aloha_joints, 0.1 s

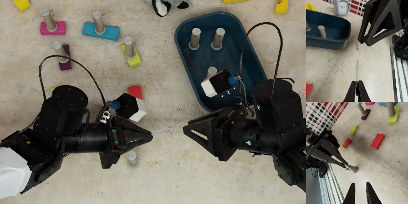R joints 28 64 29 -6 -36 13, 220 -73 136, 26 81 -52, 61 -56 -56, 15. L joints -36 78 27 17 40 10, 210 19 114, 13 -89 -43, -94 -25 23, 4. Camera -2 0 853, 36 0 -93, 0 -100 0
[-0.623, 1.364, 0.470, 0.292, 0.699, 0.167, 0.04, 0.494, 1.117, 0.511, -0.103, -0.629, 0.236, 0.17]

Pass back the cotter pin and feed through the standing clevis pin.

[-0.582, 1.471, 0.550, 0.212, 0.847, 0.538, 0.00, 0.342, 1.254, 0.415, 0.206, -1.045, -0.377, 0.18]
